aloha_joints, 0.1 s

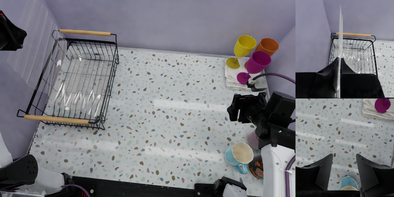R joints -19 61 56 -37 -20 -16, 296 -350 201, 77 9 -63, 11 -99 -1, 56. L joints 17 95 122 -45 18 4, 444 385 434, 95 -3 -31, -2 -100 3, 4. Camera 5 -14 867, 44 1 -90, 1 -100 0
[0.289, 1.657, 2.125, -0.793, 0.311, 0.071, 0.04, -0.331, 1.057, 0.975, -0.645, -0.340, -0.275, 0.65]

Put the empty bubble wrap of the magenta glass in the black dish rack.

[0.290, 1.612, 1.955, -0.646, 0.360, 0.104, 0.00, -0.331, 1.057, 0.975, -0.645, -0.340, -0.275, 0.65]
